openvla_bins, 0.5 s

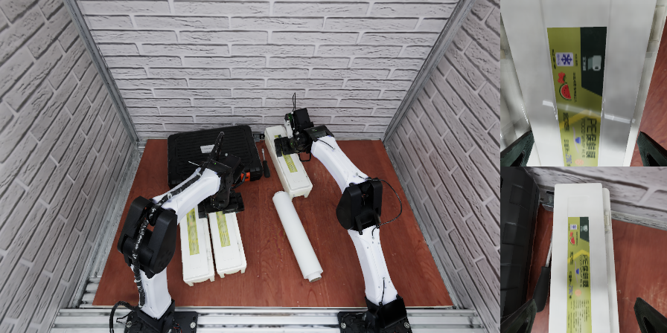R 152 -76 1027, -15 5 99, 97 -18 16, 97. L -98 157 888, -6 57 82, 97 -15 17, 95. Camera 885, 1 -62 -78

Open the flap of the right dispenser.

128 128 128 128 128 128 255 128 128 128 128 128 128 249
